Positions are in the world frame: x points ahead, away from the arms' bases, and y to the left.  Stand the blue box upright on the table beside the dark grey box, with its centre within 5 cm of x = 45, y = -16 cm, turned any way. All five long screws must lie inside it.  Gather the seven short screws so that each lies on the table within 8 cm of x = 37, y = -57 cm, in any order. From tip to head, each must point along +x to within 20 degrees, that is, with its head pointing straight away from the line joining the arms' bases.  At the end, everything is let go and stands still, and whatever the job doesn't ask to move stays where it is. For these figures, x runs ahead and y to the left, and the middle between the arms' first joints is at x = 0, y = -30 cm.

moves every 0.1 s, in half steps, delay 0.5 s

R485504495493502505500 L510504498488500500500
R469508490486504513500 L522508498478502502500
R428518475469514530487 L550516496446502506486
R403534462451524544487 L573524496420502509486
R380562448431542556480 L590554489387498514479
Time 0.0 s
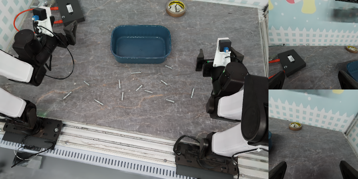C565 R570650357511518598598483492094 L435643387535506593593492465094

R384586439416560561487 L587600475357492521486
R390612425405578555481 L590636458335488530480
R401618411403590547487 L593640445324486536486
R406608404409600536481 L589622432328486537482
R403592400416606530487 L583602421332484538488
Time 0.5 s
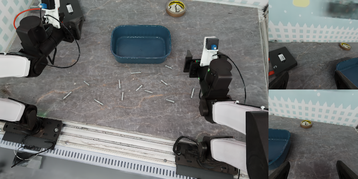C565 R553648355504529595600496497079 L446638388541522589591487461078

R402570405425606521483 L556580412360486535490
R407554406429602514489 L529560405386486530500
R443536413444584505491 L494538405419490524500
R475522423455566497500 L472516418448492516500
R508512437470544492500 L473502442469494510500
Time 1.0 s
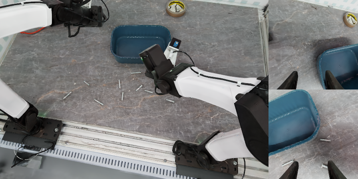C565 R520663348511577562590518461048 L468650392534580550594473478047

R520504455480526490500 L483498467481496506500
R522500467488514488500 L488496480489496504500
R518498478490508490500 L491496485490496502500
R513498483492504489500 L494496489492498502500
R512498488494502491500 L495498493
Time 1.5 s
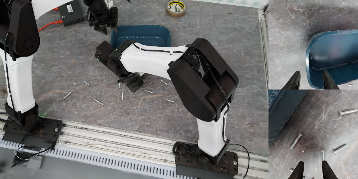C565 R499672340521595525560508420031 L477658383522597505597478494041

R510500490497500493500 L496500499
R509500492497500494500 L496502501
R507500495
R504500499
L502504502
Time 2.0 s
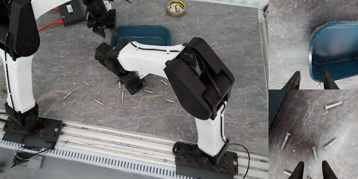C565 R501672336524596517553502415031 L475658380520598499598480496041

L502504502
hold
hold
hold
hold
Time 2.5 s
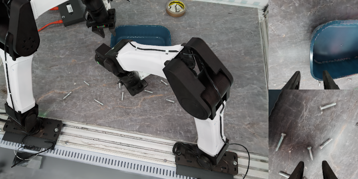C565 R502672335527595515553499415031 L475658380520598498598480497041

R503516507 L504524501
R504532511 L509550502
R505542513 L510568500
R508548509 L507580497
R509538506 L508560498
R509528506 L506540501
R507518507 L506520501
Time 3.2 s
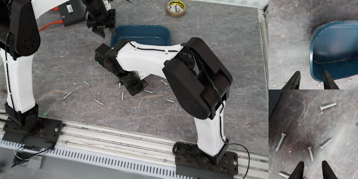C565 R502673335527595515553499415031 L475659380521598498598479497041

R509512502 L504514497
R510512500500498498487 L501512494500500502487
R512510500499498496487 L500512492500500502487
R512510500499498496493 L498512490498500502494
R512510500 L498510492
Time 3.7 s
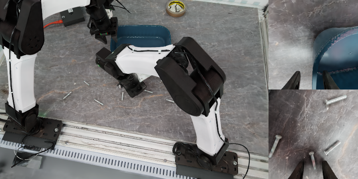C565 R501678336526595516552499415031 L475669381520598498598480497041

R510508500 L499504496
R508506500
R508506498500500500481 L498502498500500502472
R506506499500500500481 L498500500502500500472
R509506492496502499495 L498498500502500500489
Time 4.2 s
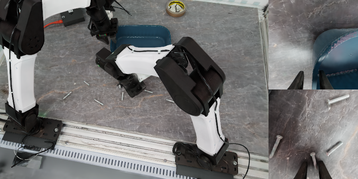C565 R501679336526595516553500415019 L476670381520598498598480498029

R504506491 L498498500500500500495
R504506491 L498498498500500502495
R505506493 L498498498500500500495
R505494493 L498488500
R505482493 L498476500
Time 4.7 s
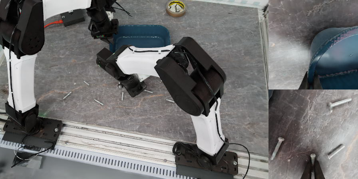C565 R501679337527595518554501416004 L476671380521598498598479498006

R504462491 L500456500
R501442494 L500436498
R491444498 L500438502
R483446505503498507497 L505446505
R479452508506498509497 L509456504505500495495
R478456510508498509497 L511460506505500493495
R476458511508500511497 L512458510507500493495
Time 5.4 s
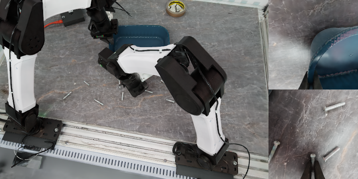C565 R504679336529594515553497415004 L475670380519598497598481498006

R476458513508500511497 L512462510507500493495
R478464512508500511497 L509470506505500493495
R487478507505500507497 L507482503
R496494499 L504494499
R499502496 L504500497
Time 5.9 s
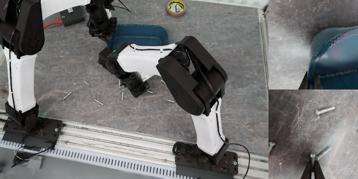C565 R505677335532594512552494415004 L474667379517599496599483498006

R500504498 L504502497
R500504498 L504502499
hold
hold
hold
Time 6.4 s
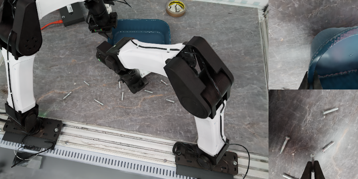C565 R503672337527595516553500415004 L475662381519598499598481498006

hold
hold
hold
hold
hold
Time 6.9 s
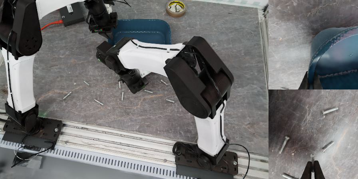C565 R503672337527595516553500415004 L476662380520598498598480498006

hold
R515502505498494500497 L487504505
R531502512498490500497 L474504511
R572500533498476502497 L442504525
R605492557499464504497 L410504542
R635486578501448506497 L383504551
R644486591503436507497 L373504549
R644490593505426507497 L383504539498508502495
R642492595505420505497 L394504533498512500495
R641492597509416502497 L425508523498512500495
R640492602511412502497 L450514516498512500495
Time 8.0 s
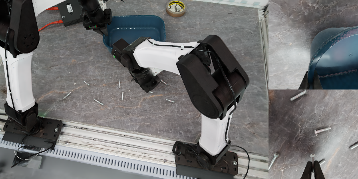C565 R516673339526595514559495420004 L468662386521598500598479500006

R632496595513414502497 L476532503496512501495
R624502592512418500497 L491548496494510501495
R587514583512430500497 L497556493492508500495
R559522572512444500497 L496564491490506500495
R524524552512460500497 L496560489490504502495
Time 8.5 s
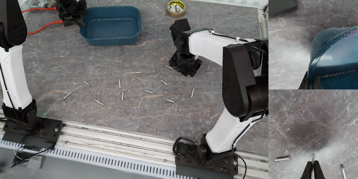C565 R550673353517597518582496442004 L446661396520598502598480502006

R506522544513474502497 L496552489492504502495
R501514538513484502497 L496542491494504501515
R502510532513490502497 L494538491494504501515
R503508526510494500516 L494534489492504502528
R502506520508496500516 L491532485491504504517
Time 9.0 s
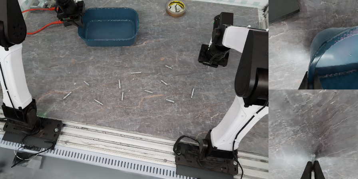C565 R572677362509597522596498473004 L444664397520598501598480498006

R503490516504498501513 L489520484491502504509
R505476513 L489510484491502506500
R491448506502490500500 L487480484491502506500
R478422504502480498500 L487450486491502506500
R442422485498456492500 L489434474491496506500
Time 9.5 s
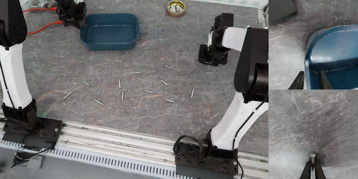C565 R572679365506596526598499481012 L445665398522597503597478498031

R408438467493436487500 L489434451487488509500
R379466442485416485500 L491460402482468514500
R369490421476406482500 L496472371481452516500
R371500411474402483500 L502508339481434520496
R373498412474400483500 L501540335482422524500
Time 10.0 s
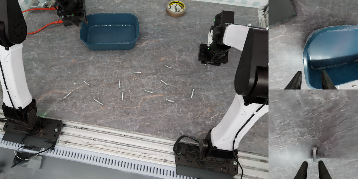C565 R570674363505597524599498486019 L446659398523597503597477498035

R374494414477398488506 L498580340487412527494
R372492417478398490506 L496604352491406528500
R379498423481402496500 L495612367497406527500
R383500431482408499500 L496608383503408524500
R414512453486430501500 L493582422508424521500
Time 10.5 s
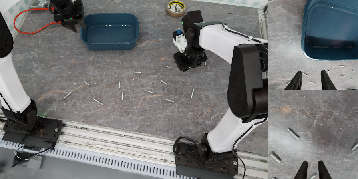C565 R543669350502599515591492542019 L448651377520598499596481520034

R435526470488450502500 L491560453509438517500
R467522486491472504500 L487534486510458512500
R482512499495486505500 L479524498509472513500
R487504507497492507500 L475518499507484513500
R487502507499494506500 L471516497503492514500
